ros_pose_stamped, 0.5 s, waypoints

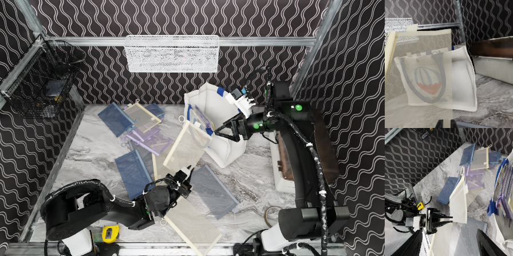R 301 -155 354, 24 82 -52, 76 -49 -43, 69. L 259 -50 157, 82 -57 -4, -56 -80 -20, 10. Camera -129 -55 885, 63 0 -78, 0 -100 0
right_pose: {position: {x: 0.3010, y: -0.1548, z: 0.3540}, orientation: {x: -0.808, y: -0.325, z: -0.304, w: 0.387}}
right_gripper: {position: 0.0694}
left_pose: {position: {x: 0.2587, y: -0.0496, z: 0.1572}, orientation: {x: 0.665, y: -0.283, z: 0.677, w: 0.137}}
left_gripper: {position: 0.0104}

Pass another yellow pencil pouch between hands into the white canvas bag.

right_pose: {position: {x: 0.3018, y: -0.1549, z: 0.3536}, orientation: {x: -0.808, y: -0.325, z: -0.304, w: 0.387}}
right_gripper: {position: 0.0703}
left_pose: {position: {x: 0.2497, y: -0.0622, z: 0.1857}, orientation: {x: 0.628, y: -0.280, z: 0.707, w: 0.167}}
left_gripper: {position: 0.0000}
